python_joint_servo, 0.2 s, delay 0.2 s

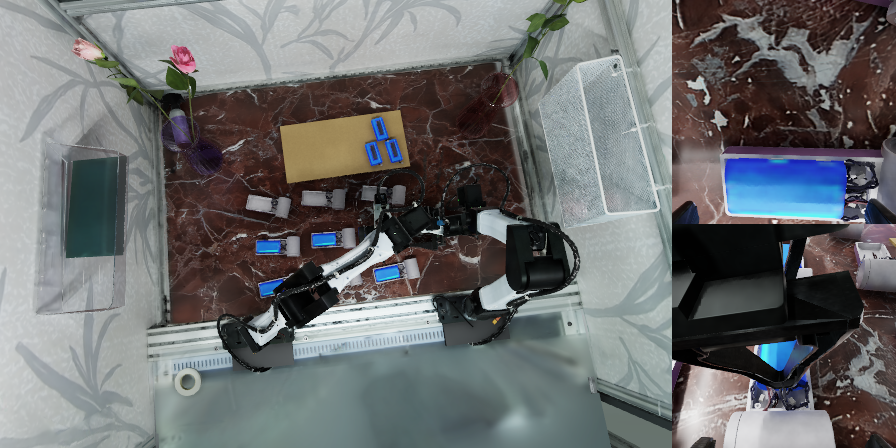R joints -2 104 35 -21 -67 -91, 233 -159 40, 2 92 -39, 100 -2 1, 76. L joints -62 125 98 -58 -9 -61, 228 -68 46, 16 1 -99, 0 -100 -1, 86. Camera 108 72 1103, 16 -2 -99, -11 -99 0
right.servo_j([-0.034, 1.820, 0.615, -0.367, -1.163, -1.585])
right.gripper.move(0.076)
left.servo_j([-1.075, 2.185, 1.708, -1.018, -0.155, -1.067])
left.gripper.move(0.086)

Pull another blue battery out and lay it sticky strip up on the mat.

right.servo_j([0.003, 1.848, 0.583, -0.248, -1.162, -1.511])
left.servo_j([-1.074, 2.204, 1.667, -0.956, -0.152, -1.057])
